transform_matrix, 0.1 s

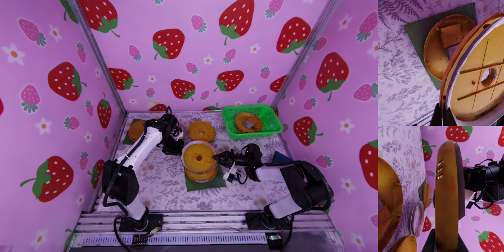R 258 -61 162, 12 99 -6, 1 6 100, 17. L 277 117 175, -4 -42 -91, -21 -88 42, 2. Camera -118 77 874, 64 -1 -77, -1 -100 0
right matrix: -0.993 0.008 0.118 0.258 0.118 0.061 0.991 -0.061 0.001 0.998 -0.061 0.162; gripper: 0.017
left matrix: 0.976 -0.213 -0.039 0.277 -0.209 -0.882 -0.422 0.117 0.055 0.420 -0.906 0.175; gripper: 0.002

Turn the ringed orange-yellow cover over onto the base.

right gripper: 0.000
left gripper: 0.015
